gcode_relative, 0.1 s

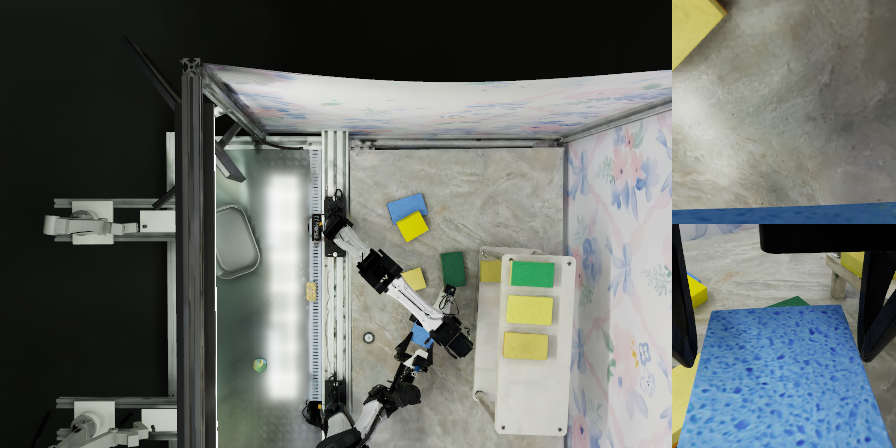R 267 -44 131, 43 87 -25, 90 -44 0, 68. L 299 29 136, 0 0 -100, 91 -42 0, 92. Camera 5 357 2005, 0 -2 -100, 100 0 0

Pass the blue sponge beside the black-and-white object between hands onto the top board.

T1 G91 G1 X-0.4 Y-0.1 Z-0.6 A0.0 B0.0 C0.0 S27.2
T2 G91 G1 X1.0 Y0.2 Z0.0 A-0.2 B-0.1 C0.5 S92.8
